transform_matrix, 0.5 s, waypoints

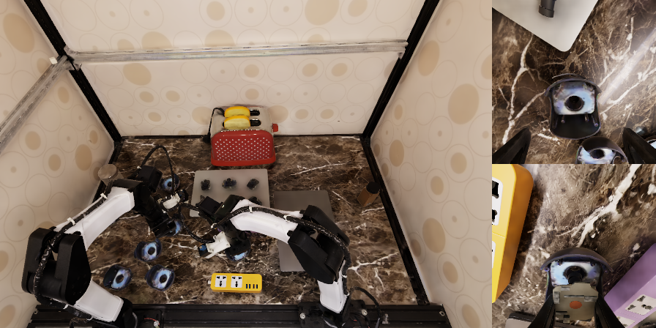R 201 -29 62, 0 -1 -100, 94 34 0, 36. L 293 212 80, 7 -15 -99, -86 -50 1, 92. Camera -110 -72 903, 61 0 -79, -4 -100 -3
right matrix: -0.342 0.940 0.003 0.201 0.940 0.342 -0.006 -0.029 -0.007 0.001 -1.000 0.062; gripper: 0.036
left matrix: 0.497 -0.865 0.074 0.293 -0.852 -0.502 -0.148 0.212 0.165 0.011 -0.986 0.080; gripper: 0.092

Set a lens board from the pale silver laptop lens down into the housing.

right matrix: -0.340 0.940 0.015 0.201 0.941 0.340 0.009 -0.028 0.003 0.017 -1.000 0.061; gripper: 0.026
left matrix: 0.499 -0.864 0.072 0.293 -0.851 -0.503 -0.149 0.212 0.165 0.013 -0.986 0.080
